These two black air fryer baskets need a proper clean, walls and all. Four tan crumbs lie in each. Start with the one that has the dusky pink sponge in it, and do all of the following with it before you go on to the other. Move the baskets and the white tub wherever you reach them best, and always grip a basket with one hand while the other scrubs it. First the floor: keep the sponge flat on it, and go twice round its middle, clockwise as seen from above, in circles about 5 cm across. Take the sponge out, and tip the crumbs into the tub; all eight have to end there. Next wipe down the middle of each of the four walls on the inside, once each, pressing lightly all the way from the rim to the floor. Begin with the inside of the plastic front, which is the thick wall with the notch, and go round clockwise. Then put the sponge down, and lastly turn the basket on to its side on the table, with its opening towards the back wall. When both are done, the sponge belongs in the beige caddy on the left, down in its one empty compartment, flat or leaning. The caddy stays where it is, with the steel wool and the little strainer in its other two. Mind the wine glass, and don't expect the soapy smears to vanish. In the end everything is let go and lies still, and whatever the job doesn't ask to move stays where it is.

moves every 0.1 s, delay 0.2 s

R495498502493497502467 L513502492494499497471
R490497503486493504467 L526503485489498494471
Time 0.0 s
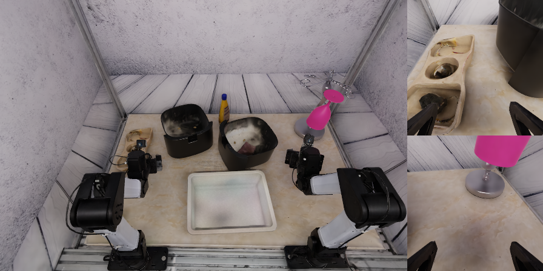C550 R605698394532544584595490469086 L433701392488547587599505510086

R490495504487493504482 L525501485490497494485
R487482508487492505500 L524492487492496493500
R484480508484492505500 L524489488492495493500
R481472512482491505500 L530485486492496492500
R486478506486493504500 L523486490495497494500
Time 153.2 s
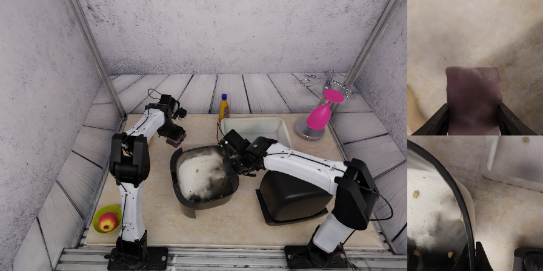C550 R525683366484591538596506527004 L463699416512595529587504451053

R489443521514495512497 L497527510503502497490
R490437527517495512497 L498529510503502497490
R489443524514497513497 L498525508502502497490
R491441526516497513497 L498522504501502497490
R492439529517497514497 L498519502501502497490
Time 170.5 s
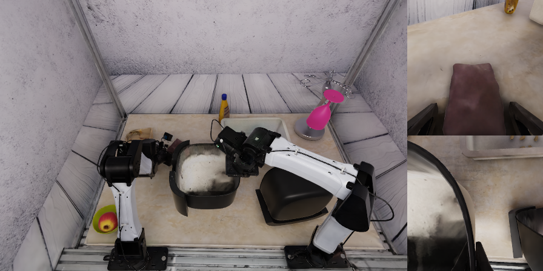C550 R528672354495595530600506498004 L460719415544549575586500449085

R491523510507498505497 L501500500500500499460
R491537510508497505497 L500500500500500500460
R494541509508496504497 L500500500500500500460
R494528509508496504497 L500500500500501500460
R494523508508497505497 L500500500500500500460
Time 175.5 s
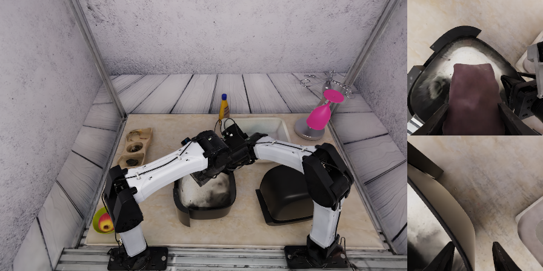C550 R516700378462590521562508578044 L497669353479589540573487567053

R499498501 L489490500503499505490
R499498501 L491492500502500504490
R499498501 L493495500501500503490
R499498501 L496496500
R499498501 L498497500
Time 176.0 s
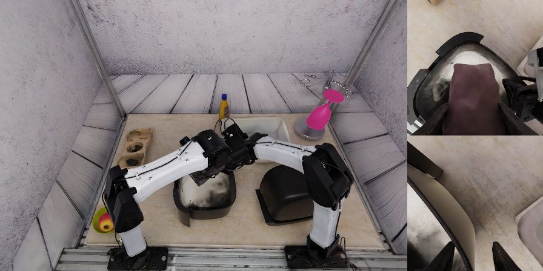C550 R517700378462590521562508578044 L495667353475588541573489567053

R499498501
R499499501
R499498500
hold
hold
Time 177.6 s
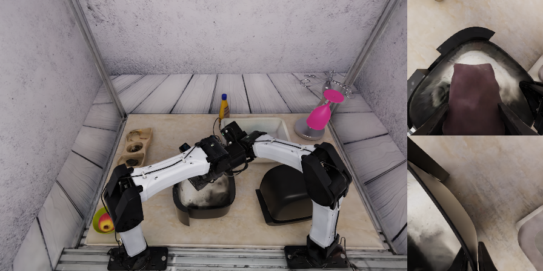C550 R514698379460589520558508581010 L493676354471587540571491570053

R500504500 L492509503499499500490
R501504500 L493506503
R501504499500500499491 L495504502
R502504499499500499491 L496503501
R501503498499500499492 L497502500
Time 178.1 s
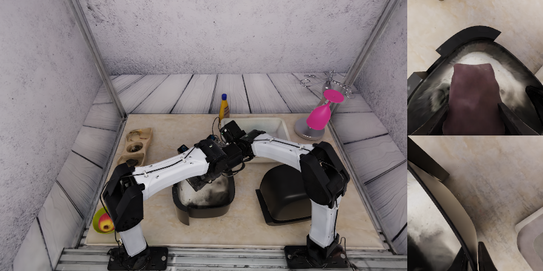C550 R514698380460589520558508581009 L491680355470587539569492572053

R501502499 L496502500
R501502499 L496502500
R501502499 L496502500
R501502498 L497501500
R501502498
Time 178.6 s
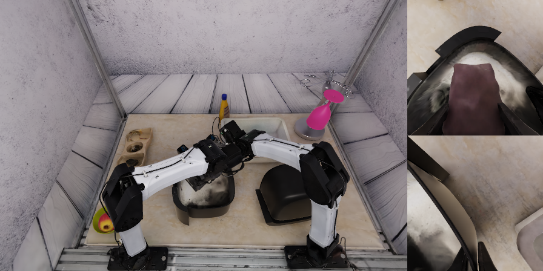C550 R514698380460589520558508581009 L491680355470587539569492571053

R501502498
R501502498
R501502498
R501502498
R501502498
R501502498
R501502498
R501502498
R501501499
hold
L497500502498500500490
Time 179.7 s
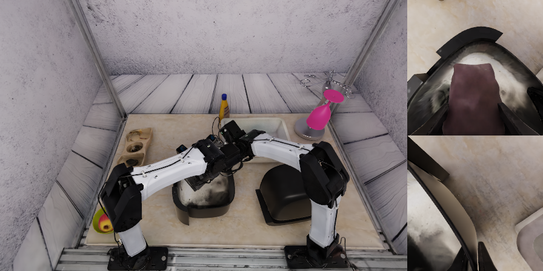C550 R514698380460589520558508581009 L490680355470587538570492571053

L494500504496499500490
L489499505497499501490
L486497504
L486499500498500503490
L485503497498500504490
L489513497499500505490
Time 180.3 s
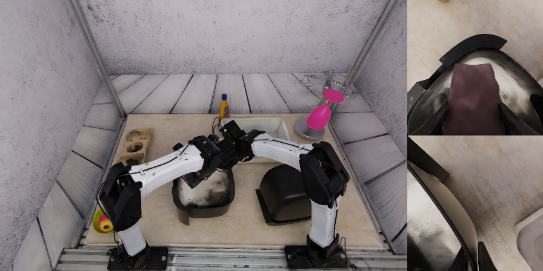C550 R513698380460589520558508581009 L486680357470588536568494573053

L492522498499499505490
L494529498499499505490
R502501499 L495533499499499505490
R502501498 L495535497500499505490
R501501498 L496537495500499505490
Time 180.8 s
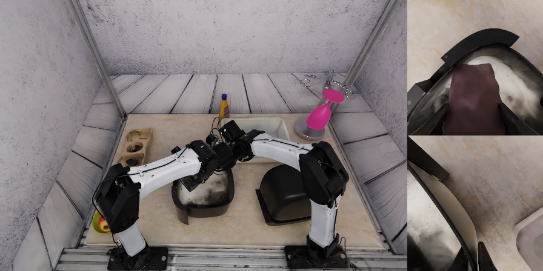C550 R513698380460589520558508581009 L485686356470589535568494573053

R501501498 L495539491500498506490
R501501498 L495540489499498506490
R501501498 L494537490499498507490
R501501498 L494534492498499507490
R501501498 L496528494499498506490
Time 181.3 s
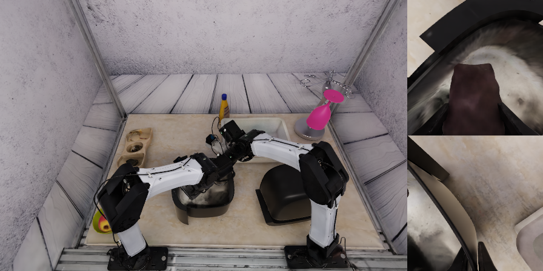C550 R513698380460589520558508581009 L486698354471589536569493572053

R501501498 L498525496499498505490
R501501498 L503521497499499503490
R501501498 L507518499500499502490
R501501498 L509507497
R501501498 L511498496498499503490
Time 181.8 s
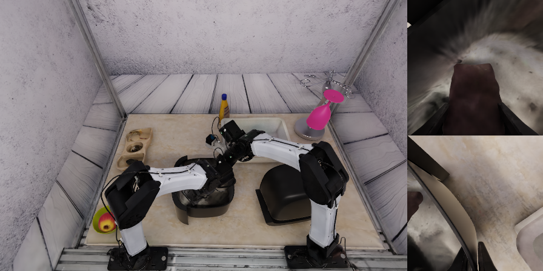C550 R513698380460589520558508581009 L487707354470589535568494573053

R501501499 L512485502498507502490
R501501499 L512475508497515501490
R501501498 L505470509496521500490
R501501498 L500464510495525499490
R501501498 L499462513496523499490
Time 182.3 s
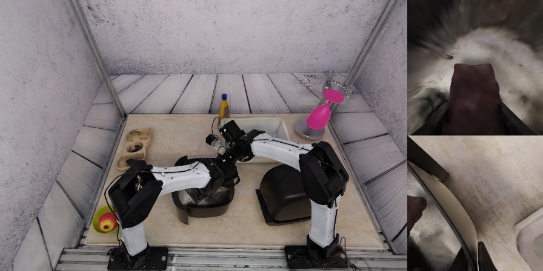C550 R513698380460589520558508581009 L491703354473589536573495568053

R501501498 L502465513497521500490
R501501498 L508470512497520501490
R501501498 L510473511496519501490
R501501498 L511470514497518500490
R501501498 L512467516498517499490
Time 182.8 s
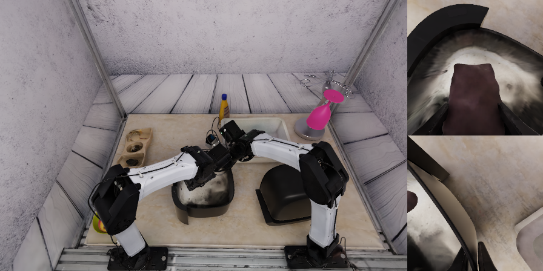C550 R513698380460589520558508581009 L491689360485591538588495547053

R501501498 L509477512499513500490
R501501498 L506488506499508501490
R501501498 L504499501498505501490
R501501498 L504500501499503501490
R501501499 L505499502
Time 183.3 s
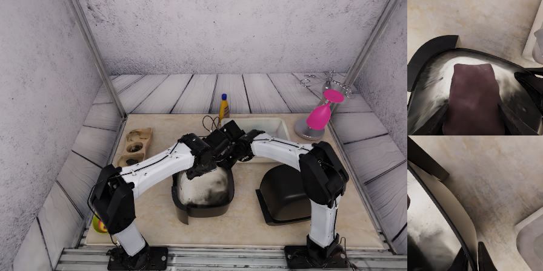C550 R513698380460589520558507581009 L493681363490592539593495535053

R501501498 L505499503
R501501498 L505499503
R501501498 L504500503
R501501499 L503501502
R501501498 L502502501
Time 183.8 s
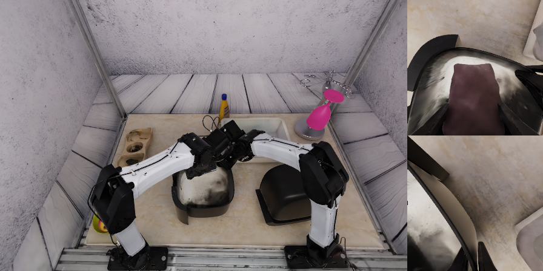C550 R513698380460589520558507581009 L493681363490592539594496534053

R501501498 L502501500
R501501498
R501501498
R501501498
R501501498 L502499508501501499490
R501501498 L502499516502503498490
R501501498 L503500520503502498490
R501501498 L500502521505499497490
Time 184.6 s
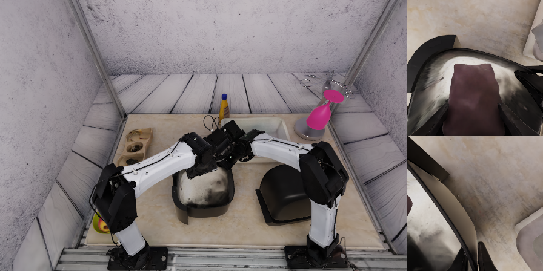C550 R513698380460589520558507581009 L494681364491592539595496532053

R501501498 L502509516505499497490
R501501498 L503515513505499497490
R501501498 L503524510505499498490
R500501497 L502531508504499498490
R498501494 L500536505503498499490
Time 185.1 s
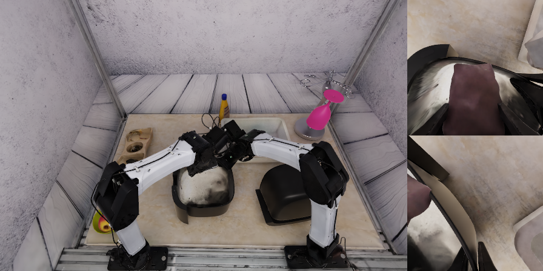C550 R514698382461590522559506580009 L495683368494591542594492532053

R497501494 L502532506504498499490
R497501494 L503530506504498498490
R497501494 L503531506505498498490
R497501494 L502530504504498498490
R498501494 L502528503504498498490
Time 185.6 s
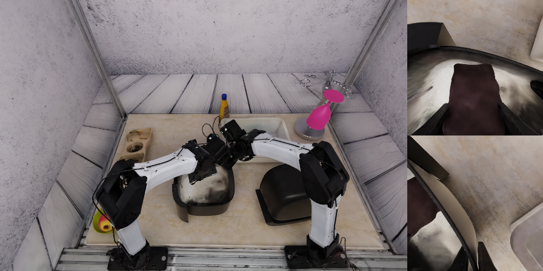C550 R514698382461590522559506580009 L494697368493591540595494532053

R498501494 L502523502503498498490
R497501494 L502520500503498499490
R497501494 L501519496500499499490
R497501494 L499518491498500500490
R498501494 L496508483497499501490
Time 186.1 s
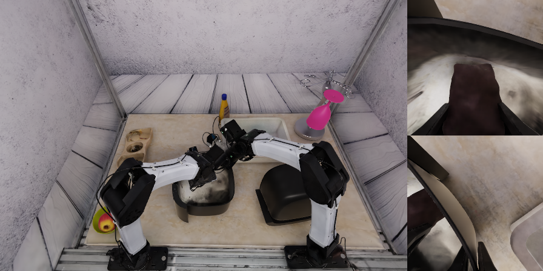C550 R514698382461590522559506580009 L494706367493591540595493532053

R498501494 L495499475496498502490
R497501494 L500489473496505500490
R498501494 L504479475497512497490
R498501494 L506473478499518494490
R498501494 L506473479499521493490
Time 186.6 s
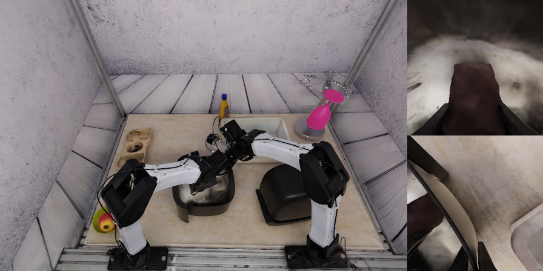C550 R514698382461590522559506581009 L495705361495592538596494528053

R498501494 L506477478498523494490
R498501494 L507479478497524495490
R498501495 L507477479497525494490
R498501494 L507473480498525493490
R498501494 L505480484503537502490
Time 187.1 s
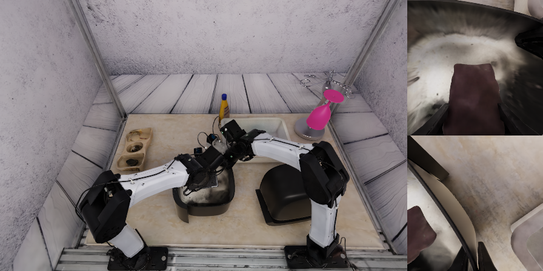C550 R514698382461590522559506581009 L499694356514592537599484503053

R498501494 L502487490509549511490
R498501495 L500495495513558518490
R498501494 L499497497516563522490
R498501495 L499496498517565523490
R498501495 L499496499518566523490
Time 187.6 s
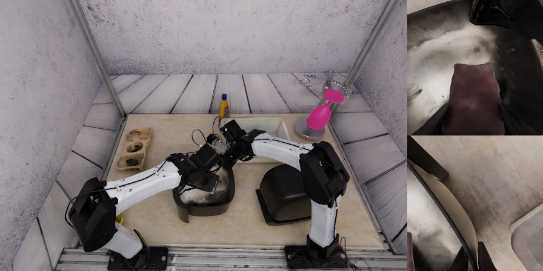C550 R514698381461590522559506581009 L501690352523592533586497449053

R498501495 L504494498513555514490
R498501495 L509491497509544505490
R498501495 L512488496504534498490
R498501495 L515484497502529494490
R498501495 L518481497501527491490
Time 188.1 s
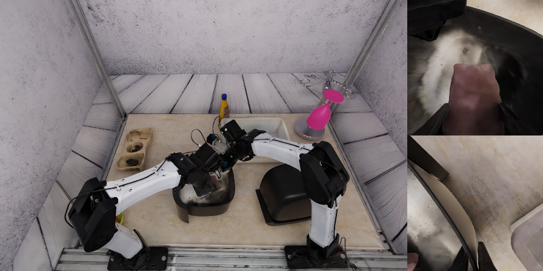C550 R514698381461590522558506581009 L501690352525592531541519411053

R497501495 L519481497500526491490
R498501495 L518483497499525491490
R498501495 L518485497499525491490
R498501495 L513491497498518493490
R498501495 L509494495498512494490
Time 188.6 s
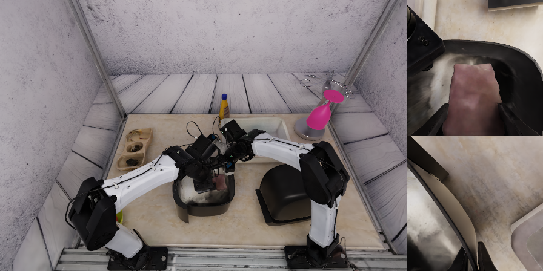C550 R514698381461590522558506581009 L506684353540589521511518402053

R498501495 L506496494498507496490
R498501495 L504496496499504496490
R498501495 L504496497499503497490
R498501495 L504496498499502497490
R498501495 L503496499499501497490
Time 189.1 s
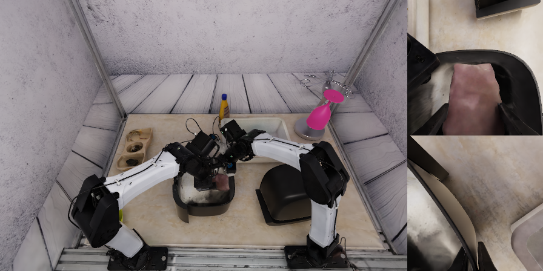C550 R514698381461590522558506581009 L508683352544588516502517401053

R498501495 L502497500
R498501495 L501498500
R498501495 L501498500
R497501495
R498501495
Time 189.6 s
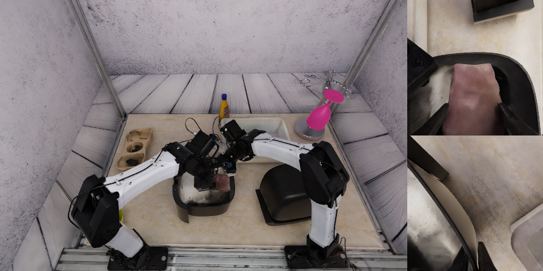C550 R514698381461590522558506581009 L508683351546588514501515401053

R498501495
R498501495
R498501495
R498501495
R498501495
R498501495
R498501495 L506498503
R498501495 L513497505501501499490
R498501495 L517498506502502497490
R498501495 L518504506501502497490
R498501495 L514515502500502497490
R497501495 L512521501500502498490
R498501495 L508529498
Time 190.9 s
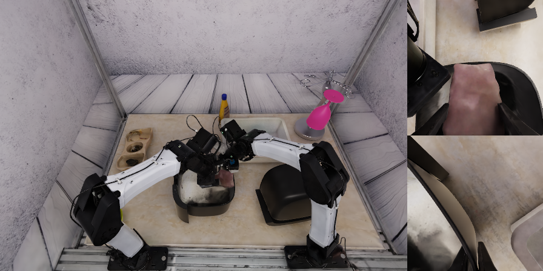C550 R514698381461590522558506581009 L512680354550585517501519402053

R498501495 L505536496
R498501495 L503541495
R497501496 L501546494497501502490
R495501497498503502492 L502548494497501502490
R495501497498503502492 L505544496
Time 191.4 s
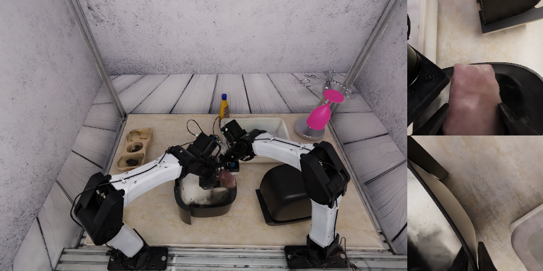C550 R515698381461590521556505583009 L513688354551584518501521402053

R495501497498503502492 L506535498
R495501497498503502492 L505532498500501499490
R495501497498503502492 L502530497
R495501497498503502492 L500529496499501500490
R495501497498503502492 L495527495498500502490
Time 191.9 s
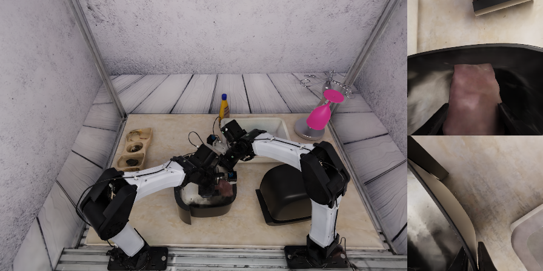C550 R515698381461590521556505583009 L512701353550585517500519402053

R495501497498503502492 L491525495497499504490
R495501497498503502492 L484517492496500505490
R495501497498503502492 L477510488495500506490
R495501497498503502492 L473500485494508508490
R495501497498503502492 L473491481493516508490
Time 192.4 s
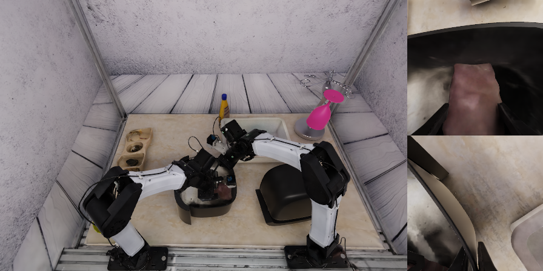C550 R515698381461590521556505583009 L510705353549586516501518402053

R495501497498503502492 L478483481494523508490
R495501497498503502492 L483478482494527507490
R495501497498503502492 L484478480494529508490
R495501497498503502492 L483481477492530509490
R495501497498503502492 L482485475490530509490
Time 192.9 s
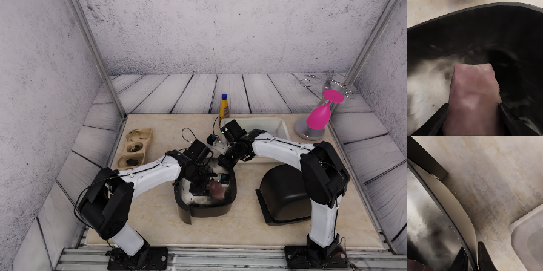C550 R515698381461590521556505583009 L504695353545589506479518404053

R495501497498503502492 L481488474488530508490
R495501497498503502492 L480488474487530507490
R495501497498503502492 L480486474487530506490
R495501497498503502492 L482482477488530505490
R495501497498503502492 L484480480488530504490
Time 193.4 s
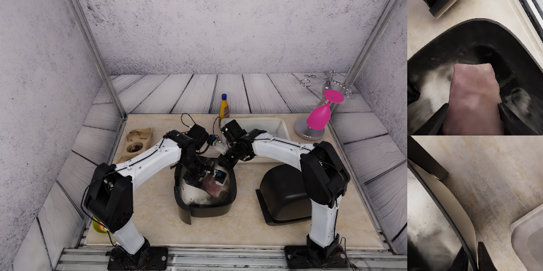C550 R515698381461590521556505583009 L501685352540591492450515415053

R495501497498503502492 L486488480488522504490
R495501497498503502492 L488498479488514504490
R495501497498503502492 L489506477488508505490
R495501497498503502492 L491507481489504504490
R495501497498503502492 L494507485490502504490
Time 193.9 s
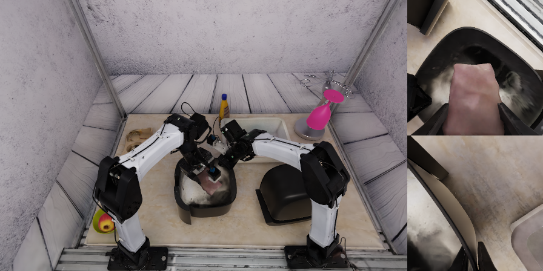C550 R515698381461590521556505583009 L499677351535592481429513431053

R495501497498503502492 L495507486491502503490
R495501497498503502492 L496506489492501503490
R495501497498503502492 L497503492495500502490
R495501497498503502492 L498501494497500501490
R495501497498503502492 L499501497
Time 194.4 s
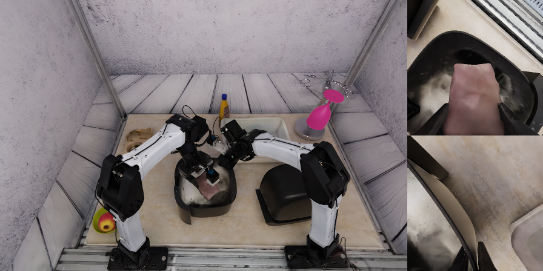C550 R515698381461590521556505583009 L497679348532591474427506432053

R495501497498503502492 L499501498
R495501497498503502492
R495501497498503502492
R495501497498503502492 L502502493499498500490
R495501497498503502492 L504502487499496500490
R495501497498503502492 L504504483498496500490
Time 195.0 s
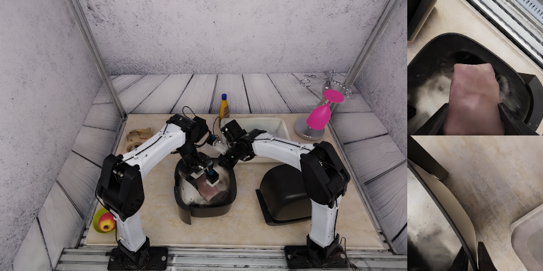C550 R515698381461590521556505583009 L497679347531591471427503432053

R495501497498503502492 L505501482499498498490
R495501497498503502492 L506506489501499497490
R495501497498503502492 L506514493500499497490
R495501497498503502492 L506522495
R496501499498503502492 L506527495
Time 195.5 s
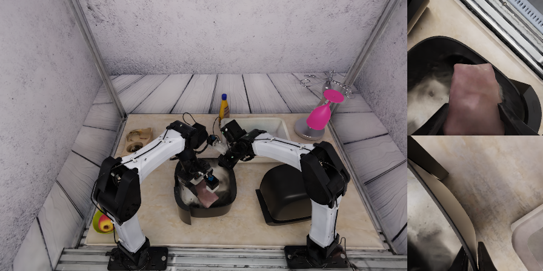C550 R515698380461590520556505583009 L497684343531590470428502430053

R496501499498503502492 L506528496
R496501500498503502492 L506529496
R497501500498503502492 L506532495
R497501500498503502492 L506534495
R496501500499503502492 L505532494
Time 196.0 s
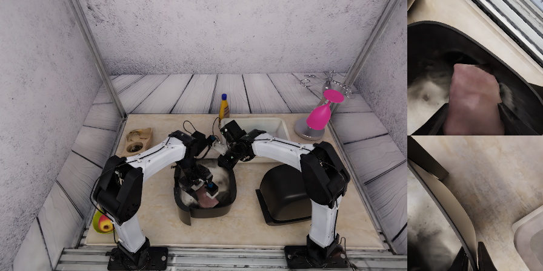C550 R515698380461590520555505583009 L497694343532590471429503430053

R496501500499503502492 L504529494497500500490
R497501500498503502492 L503524495
R497501500498503502492 L503521498
R497501500498504502492 L503517502500500500490
R497501500498504502492 L503514506502500500490
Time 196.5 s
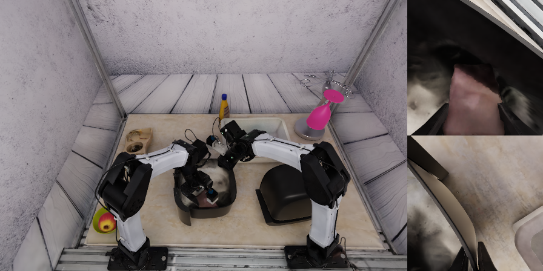C550 R515698380461590520555505583009 L497705343532590471428503430053

R497501500498504502492 L501503509501500500490
R497501500498504502492 L498494512500500501490
R497501500499503502492 L496477511499500502490
R497501501499503502492 L493461510
R497501501499503502492 L492449506501500501490
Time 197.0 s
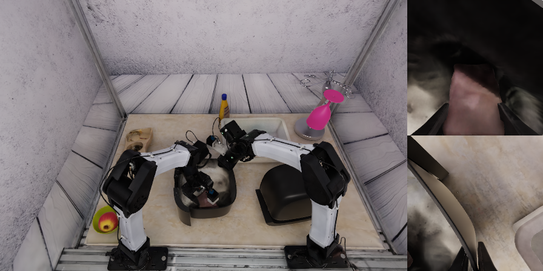C550 R515698380461590520555505583009 L497707345532590470428502430053

R497501500498503502492 L490443501502500500490
R497501500498503501492 L491436499505500499490
R497501500498503502492 L492432499507500498490
R497501501499503502492 L493438499508501497490
R497501501499503502492 L494448499508500498490
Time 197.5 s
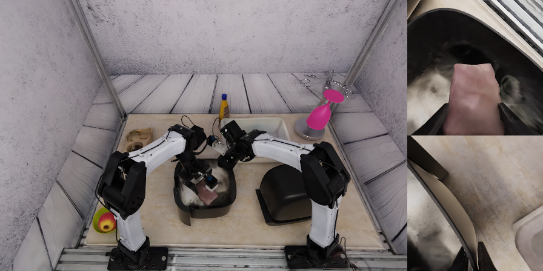C550 R515698380461590520556505583009 L496688349534590473429505430053

R497501500499503502492 L494455499507500498490
R497501500498503502492 L495457501508500498490
R497501500498503502492 L496468502507500498490
R497501500498503502492 L496479501506500499490
R497501500499503502492 L495489500504500500490
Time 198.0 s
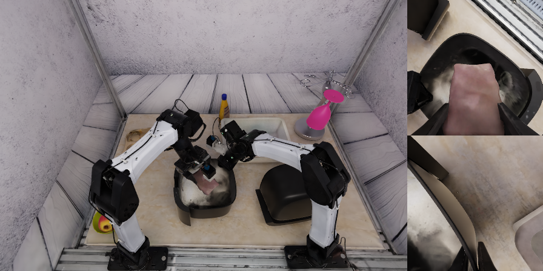C550 R515698380461590520556505583009 L496669349538590480429515431053

R497501501499503502492 L497492502504500500490
R497501500499503502492 L497492503504499500490
R497501500498503501492 L498492504505499500490
R497501500498503501492 L498492504505499500490
R497501500499503502492 L498494503504499500490
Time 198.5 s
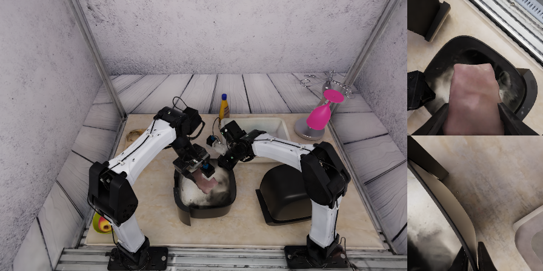C550 R515698380461590520556505583009 L495668349538590480429515431053

R496501501499503502492 L499497503
R497501501499503502492 L499500502
R497501500499502501492 L500502502
R497501500498502501492 L500501502
R497501500499502501492
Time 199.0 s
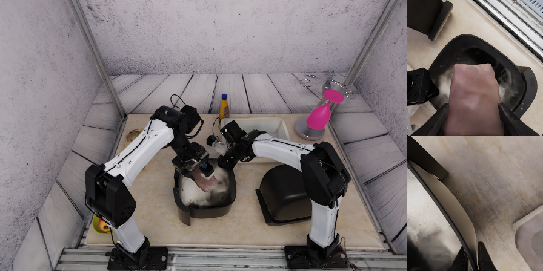C550 R515698380461590520556506583009 L495666349538591483429518432053

R497501500499502502492
R497501501499502502492
R497501500499502501492
R497501500498502501492
R497501500499502501492
R497501500499502502492
R497501501499503502492 L497501507499493501490
R497501500499502501492 L493500513498486502490
R497501500499502501492 L489499520498479502490
R497501500499502501492 L486499524497476502490
R497501500499502501492 L485500525497474503490
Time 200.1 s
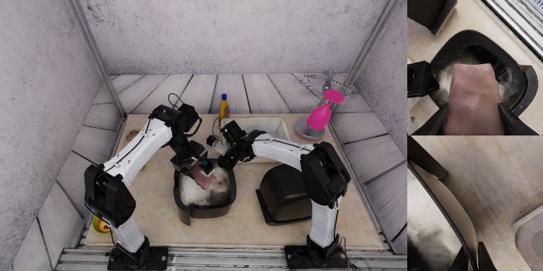C550 R515698380461590520556506583009 L493665352539591487437517424053

R497501500499502501492 L485500526497474503490
R497501500499502501492 L485501526497474503490
R497501500499502501492 L485502527497473503490
R497501500499502501492 L484503527497473502490
R497501500499502501492 L485502528497473502490
